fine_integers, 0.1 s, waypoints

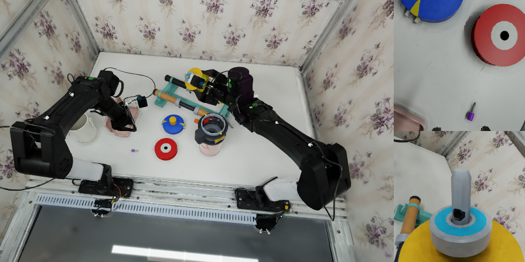R 332 -22 281, 62 74 -25, 67 -35 65, 60. L 216 225 126, 2 -40 -92, -87 -45 18, 29. Camera -188 -47 839, 50 3 -87, 9 -100 2
33210,-2192,28135,-16761,-17483,-18706,5979,21608,22519,12632,23978,-14064,3135,2873

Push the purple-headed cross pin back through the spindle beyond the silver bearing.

33197,-2200,28080,-16826,-17483,-18666,4870,17939,25754,7785,19593,-21264,2875,2312
